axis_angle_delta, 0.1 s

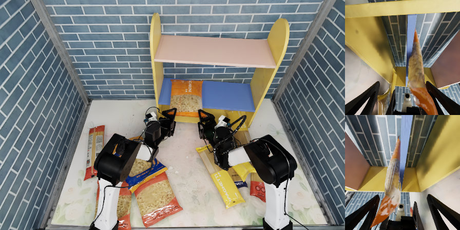R 488 -79 136, 92 38 -2, 1 -7 -100, 91. L 507 48 128, 85 -53 -7, 5 -5 100, 92. Camera -114 59 882, 64 0 -77, -1 -100 -1

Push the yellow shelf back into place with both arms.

right position: -3.9 -3.2 0.5; rotation: -0.98 -0.12 -0.13 7.4; gripper: 6.0
left position: -3.3 3.1 1.8; rotation: 0.88 -0.46 0.08 8.8; gripper: 6.0
